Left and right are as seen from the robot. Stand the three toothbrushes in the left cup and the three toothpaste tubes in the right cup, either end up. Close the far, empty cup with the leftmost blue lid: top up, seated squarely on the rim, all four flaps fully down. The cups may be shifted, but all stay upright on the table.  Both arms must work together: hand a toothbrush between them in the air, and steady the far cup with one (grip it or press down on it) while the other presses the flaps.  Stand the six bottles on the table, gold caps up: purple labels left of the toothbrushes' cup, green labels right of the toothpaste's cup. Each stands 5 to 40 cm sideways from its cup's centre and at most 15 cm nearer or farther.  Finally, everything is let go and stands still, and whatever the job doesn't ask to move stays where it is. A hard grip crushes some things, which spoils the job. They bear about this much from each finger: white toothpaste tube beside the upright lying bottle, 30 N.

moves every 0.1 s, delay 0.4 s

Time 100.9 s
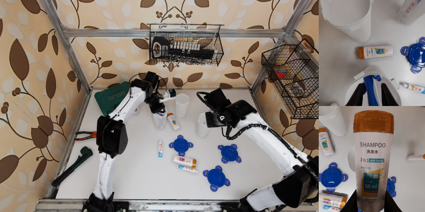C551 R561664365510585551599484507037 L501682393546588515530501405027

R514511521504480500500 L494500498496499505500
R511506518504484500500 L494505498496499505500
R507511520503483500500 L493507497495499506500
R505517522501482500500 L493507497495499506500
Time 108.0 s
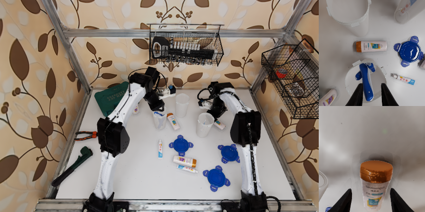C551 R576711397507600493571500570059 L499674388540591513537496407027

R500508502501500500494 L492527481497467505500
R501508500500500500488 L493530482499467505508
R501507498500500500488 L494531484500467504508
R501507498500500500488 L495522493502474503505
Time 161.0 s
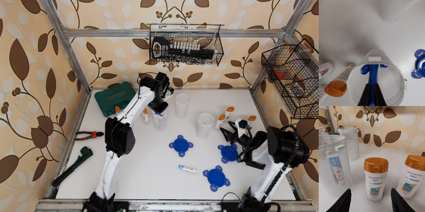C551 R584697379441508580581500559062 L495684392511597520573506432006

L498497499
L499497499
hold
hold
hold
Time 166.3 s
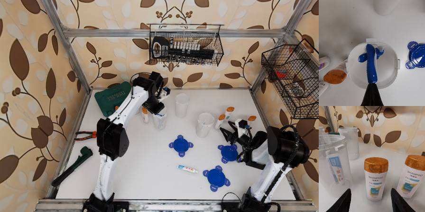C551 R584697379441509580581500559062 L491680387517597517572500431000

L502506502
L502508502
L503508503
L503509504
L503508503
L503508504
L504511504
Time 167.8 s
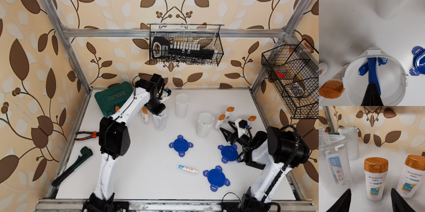C551 R584697379441509580581500559062 L493685390518597518572500431000

L504507501
L503504500
L503503499
L502502499
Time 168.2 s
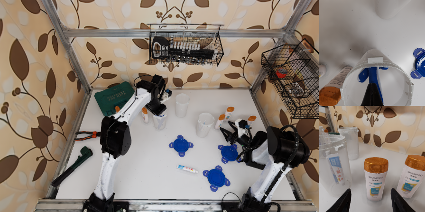C551 R584697379441509580581500559062 L494687391518597518572500431000

L502501498
L502501498
L502500498
L501501499
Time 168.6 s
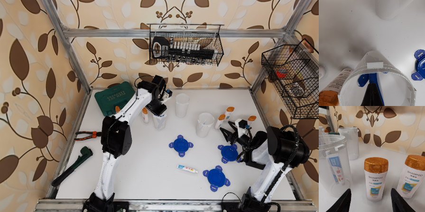C551 R584697379441509580581500559062 L495689391518597518572500431000

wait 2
L498499500
L498498500
L498498500
L499498500
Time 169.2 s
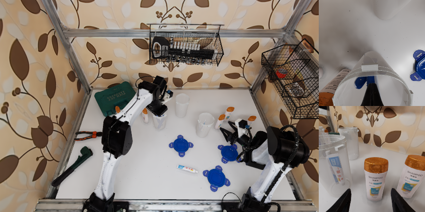C551 R584697379441509580581500559062 L496689391518597517572499431000

L499498500
hold
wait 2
L499500498499500501514
L497501495498500501508
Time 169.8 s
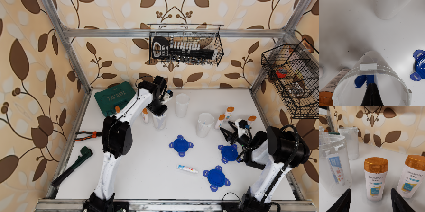C551 R584697379441509580581500559062 L495689391517597517572499431000

L499491498
L500483501501500500500
L501475502
L499474499
L499474499
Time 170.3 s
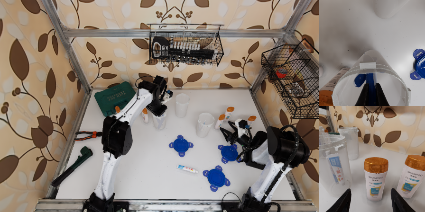C551 R584697379441509580581500559062 L495689390517597517572499431009

L499477499499501500500
L503484494501509501500
L506489488503516503500
L512493475505521503500
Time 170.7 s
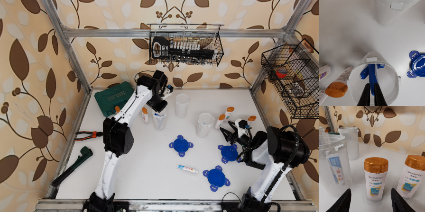C551 R584697379441509580581500559062 L496679392518596521572501431007

L520485466508523502500
L521472471512519498500
L525466477515518495500
L522477476513516495500
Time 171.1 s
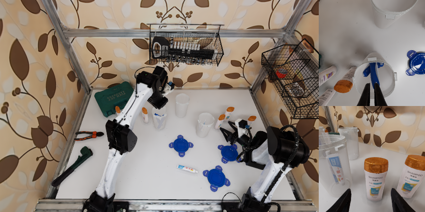C551 R584697379441509580581500559062 L496677392518596519568502426007

L520490468509516498500
L515492479508512498500
L519492478508513497508
L518494476508514497508
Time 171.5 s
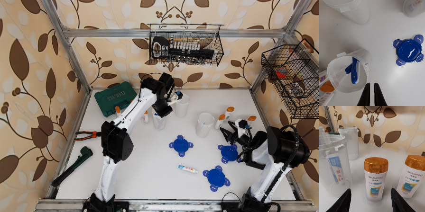C551 R584697379441509580581500559062 L502675379519596518552506415007

L518497467507516498505
L516493475507513497500
L517495476506514496510
L517499476506514495509
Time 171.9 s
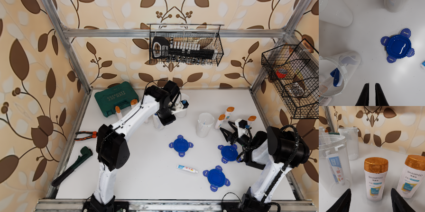C551 R584697379441509580581500559062 L507678370520596517541508409012

L517506469504516496505
L515501476504513496500
L519501475503514495510
L520503475502515494510
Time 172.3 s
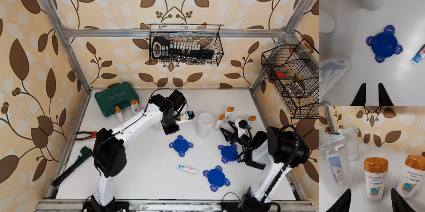C551 R584697379441509580581500559062 L511681360521597515528509404021

L520509467501517494505
L518505473501514494500
L519505472500514494507
L520506473499514493507
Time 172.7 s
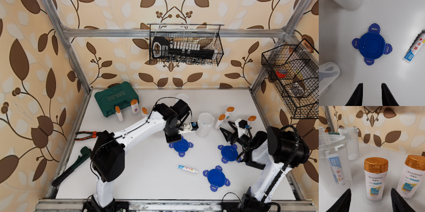C551 R584697379441509580581500559062 L515686351521597512515509402030

L520511467498516494500
L516507473498513495500
L516507475498513495500
L515508479497512495500
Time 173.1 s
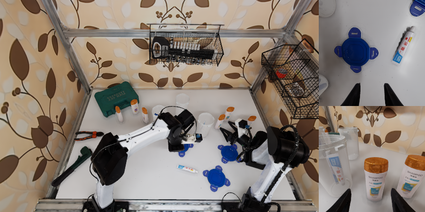C551 R584697379441509580581500559062 L519692342521597507502507400037

L514512478496513496500
L513514478496512497500
L511513481496510497500
L508514485496508498500
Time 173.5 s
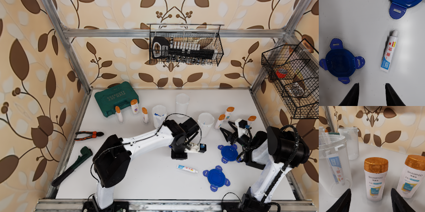C551 R584697379441509580581500559062 L522696335522597503490505401039

L507513488497507498500
L507513489497506497500
L506513488497506498500
L506512489497506498500
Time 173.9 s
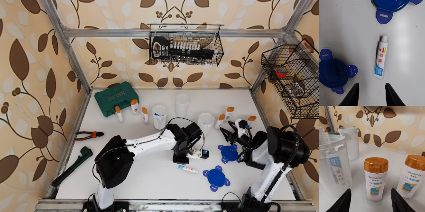C551 R584697379441509580581500559062 L525699330523597498482503402039

L507511489497505498500
L506511490497505498500
L504508490497504498500
L503506492497504498500
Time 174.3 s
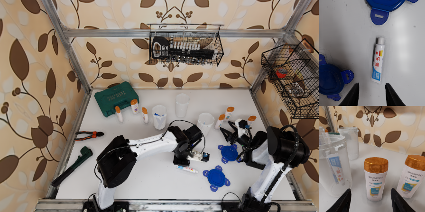C551 R584697379441509580581500559062 L526702329523597497478502402039

L502505492497503498500
L502504493497503498500
L502504493498503498500
L502503494498503498500
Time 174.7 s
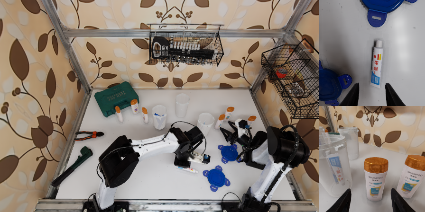C551 R584697379441509580581500559062 L527704328523597496476501403039

L502502495
L502500498
hold
hold
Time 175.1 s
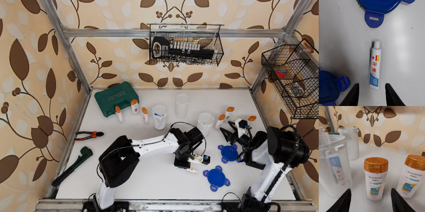C551 R584697379441509580581500559062 L527705327524597494475500403039

hold
hold
L503506500501501499500
L508512500502503498500
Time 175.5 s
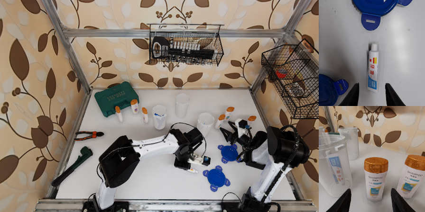C551 R584697379441509580581500559062 L528705326525596493473500404039

L508519500502503498500
L508522500501503499500
L504523500
L503522501
L501517501500500500500
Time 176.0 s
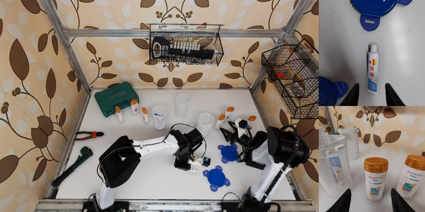C551 R584697379441509580581500559062 L529707325526596493472501404039

L502514501
L502511501
L500510500
L499508500500500501495
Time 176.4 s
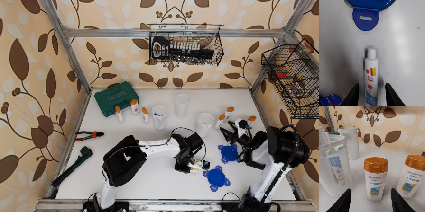C551 R584697379441509580581500559062 L529714325525596492470500405039

L498508499500500501495
L497508500500500502492
L497508501500499502492
L497508501501499502492
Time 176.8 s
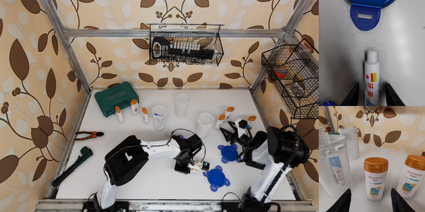C551 R584697379441509580581500559062 L530716325526596492470500405038

L497508502501499502492
R499504499498499500500 L494509501500499504492
R498509498496498500500 L491510499500499505492
R494503490495495497500 L490495496499501504492
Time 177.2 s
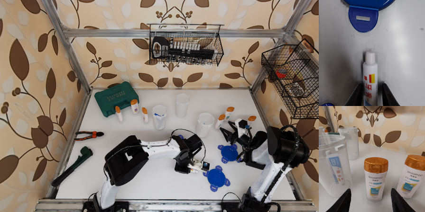C551 R584697379441509580581500559062 L530716324527596491470499405028

R490495483496492494500 L490480492498502502492
R490490483498492494500 L491478492498503502494
R483481471498489493500 L491467496496504494495
R477483460494488493500 L496456503494506484495
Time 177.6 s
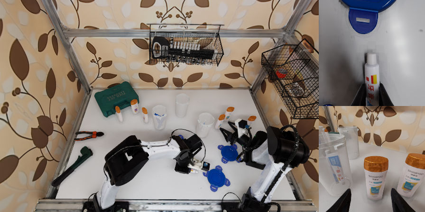C551 R584698379441510580581501559062 L530716324527596491469500405017

R467480452489487493495 L493444513492506476506
R460478451487486493495 L487439522491506474500
R452484455483486494492 L488439524490506474500
R448490460479486494492 L492440521489507474500
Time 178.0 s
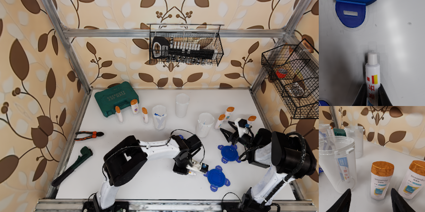C551 R582692375437515577577496564062 L527715322525596486466496406016

R448484467480486494492 L503440526490507474500
R450477470483486493492 L512437533491506473500
R458479472486488493492 L517447534492505476500
R468484475489490494493 L515464526492505482500
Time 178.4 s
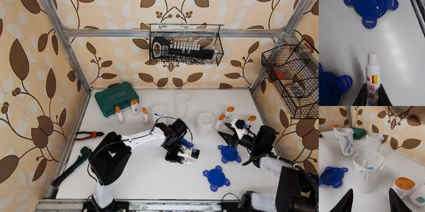C551 R570679363430523567567491573054 L522701331545587478465495407016

R478491479490492495500 L511475516492505487500
R483493483492494495500 L509477512493504489500
R486491486495494496500 L507477509495503490500
R487492488497495497500 L504478509496502491500
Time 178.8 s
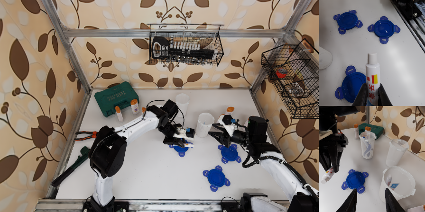C551 R554669357422534552554496584042 L525686344564573473462500408016

R488493490498495498500 L502480508496501493500
R489495491499496498500 L502482508496501493500
R490493493500496499500 L502483507496501494500
R490493494500496499500 L501484506496501494500
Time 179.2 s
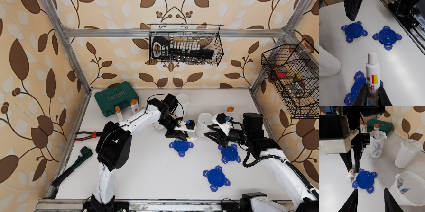C551 R549667353421541545549500587040 L528683349568566468459499409016

R490492494500496499500 L502484507497501494500
R490492494500496499500 L501484507497501494500
R493493495500497499500 L501486505497501495500
R495495496 L500488502497500496500
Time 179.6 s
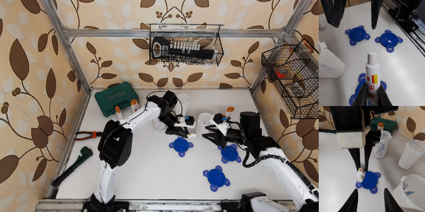C551 R546666351420543541546501589040 L529680352571562467458500409016

R497496497 L499489499497500497500
R497496496 L499489499498500497500
R497495496 L499489499498500497500
R497494496 L500489499498500497500
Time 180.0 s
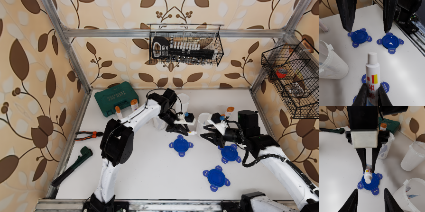C551 R544665351420545539544500590040 L530679355572560466457500410016

R497495497 L500490500499500497500
R498496498 L500491501
R499497498 L500494501
R499497498 L500496500
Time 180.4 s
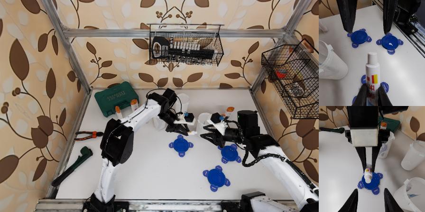C551 R544665350420545539544501590040 L529679354572559465457499410016

R499497499 L500497500
R499497499 L500498500
R500498499 L500498500
L500498500
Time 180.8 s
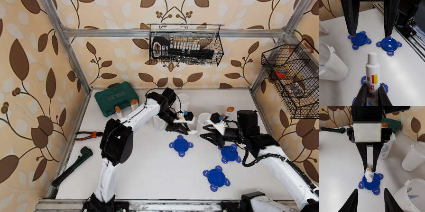C551 R543664350420545538543501590040 L529677354574558465457499410016

L500498500
L500498500
hold
hold
hold
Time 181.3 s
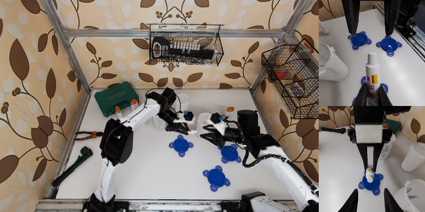C551 R543664350419545538543500590040 L529677354574557464457499410016

hold
hold
hold
hold
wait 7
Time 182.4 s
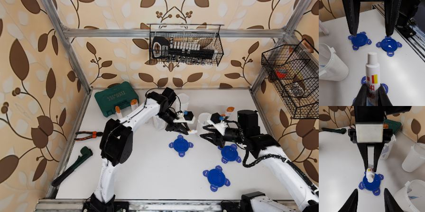C551 R543664350419545538543500590040 L529676354574557465457499410016

R495501507502501501500
R491502514503502501500
R485507517502502501500
R482515518500503500500
R482520515498503499495
R483521511497503499495
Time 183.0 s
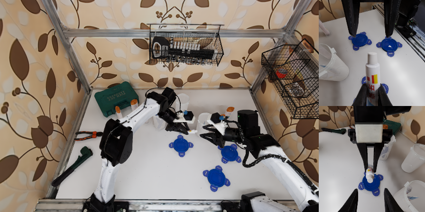C551 R542663350419543539542499591040 L529676354574557465457500410016

R489518507496503499492
R496515504496503499492
R500512503496503499492
R501512502496503499492
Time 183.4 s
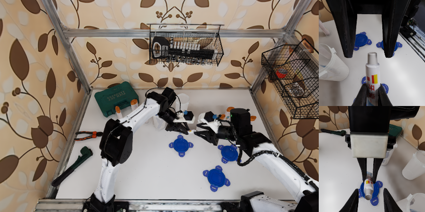C551 R536665353417542538540497592037 L529676354574557465457500410016

R501512502496503499492
R501512502496503499492
R501512502496503499492
R501512502496503498492
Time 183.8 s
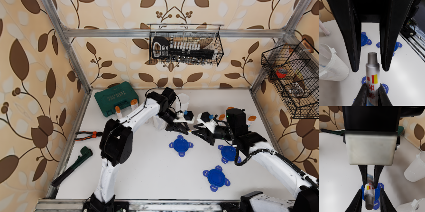C551 R534666354417542537540497592025 L529676354574557465457500410016

R501511502497503498493
R502509502497503498500
R502508502497502499500 L500499498498500499532
R502507501497502499500 L500499498498500499532
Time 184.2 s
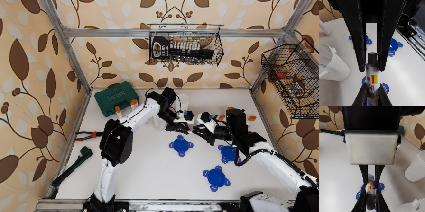C551 R534667354417542537540498592014 L530676355574558465457500410016

R501504500 L501498498498501499518
R500497499501499500506 L501499498
R499493499
R499493498
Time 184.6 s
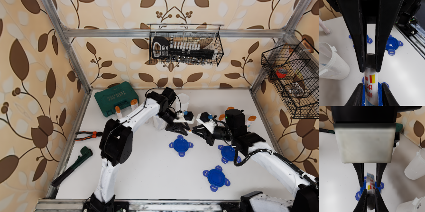C551 R534669355419544538542499591012 L529677355574558466458500409038

R499495497501498501500 L500500499
R499497495500497501500 L498501497499501501500
R505489491500497501500 L489495502498500502500
R510481487501496501500 L481488507497499502500
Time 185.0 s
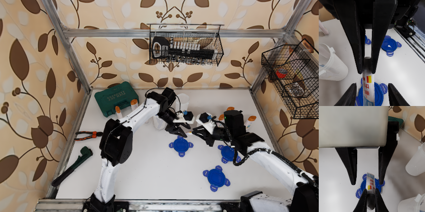C551 R535671355420546538544501590012 L529676354574557464457499410047

R518481487503497501500 L483486514495492503500
R524484489505498501500 L487492517492487505500
R530488497504500497500 L493502511488482508500
R533492502501500494500 L497502508487480509500
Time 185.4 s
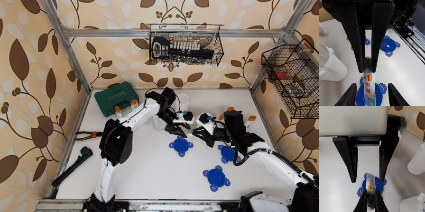C551 R535672353420547537543503590012 L528675354573557464457498410047

R528485512498501490500 L498503505487480510500
R521476521496500488500 L498501506490480510500
R515476524494500487500 L498503506491482510500
R514481525491501486500 L498506505491481511500
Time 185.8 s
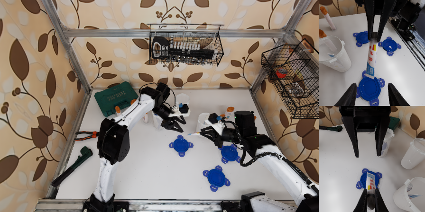C551 R544668352422548540546501589012 L524672358576557468468490406047

R515486525488501484500 L499507505490481511500
R513490520488501485500 L499508504492483510500
R514495521487501484500 L499507505491481511500
R516499519485501482500 L499508504490479513500
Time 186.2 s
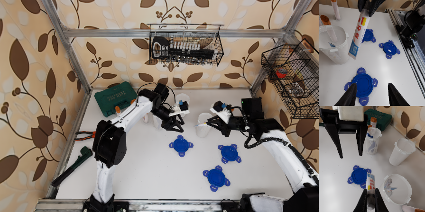C551 R551659361428555541548497588012 L523671358577558473485476404047

R517503520485501481500 L499509503489477514500
R518510516485501481500 L499509503489476515500
R514514502488500486500 L498510503489475515500
R509512493491499491500 L498511504489474516500
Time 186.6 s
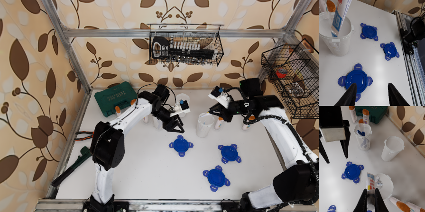C551 R554652372437568538549498587012 L523673358575562477502463407047

R504509489494499495500 L497512503490473516509
R502504493497498497500 L498513503490473516509
R500502496498498498500 L497513503491473516505
R499501497 L498512504492473516500
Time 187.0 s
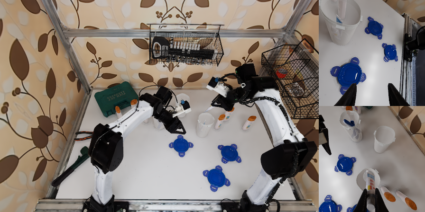C551 R558652380449580532551499586012 L524674356571568482525452416047

R499500498 L497513503492473517510
L497513502492473517510
R499503501 L496513502493472517505
R499502501 L496513503494472517500
